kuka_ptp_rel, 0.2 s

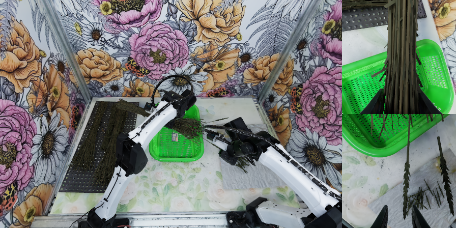R joints 24 66 59 -60 3 -29, 236 -206 170, 38 11 -92, 75 -61 24, 34. L joints -42 136 144 -89 -33 -111, 420 51 186, 48 31 -82, 86 -38 35, 46. Camera -134 60 865, 65 -5 -76, -6 -100 2

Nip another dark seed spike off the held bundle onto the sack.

R: PTP_REL {A1 1.31, A2 3.18, A3 1.52, A4 1.50, A5 0.38, A6 1.03}
R: GRIP(30.7)
L: GRIP(3.1)
